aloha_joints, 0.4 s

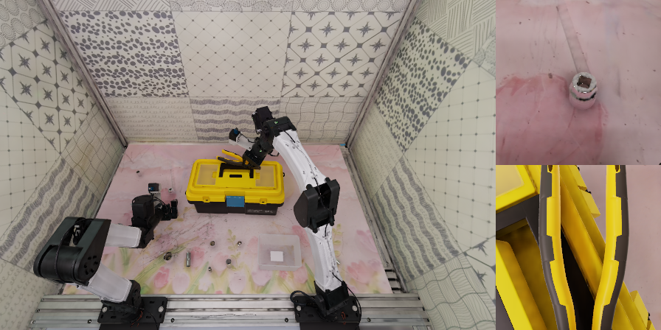R joints 24 129 139 -77 -19 -37, 445 -54 207, 20 45 -87, 89 -45 -3, 29. L joints -5 90 21 37 -4 -3, 367 282 44, 85 -1 -53, 1 -100 3, 92. Camera -140 -52 873, 65 -1 -76, 0 -100 0
[-0.095, 1.568, 0.369, 0.643, -0.075, -0.057, 1.00, 0.411, 2.253, 2.429, -1.352, -0.336, -0.640, 0.31]

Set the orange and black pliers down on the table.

[-0.095, 1.568, 0.369, 0.643, -0.075, -0.057, 1.00, 0.315, 2.107, 2.337, -1.236, -0.309, -0.592, 0.00]
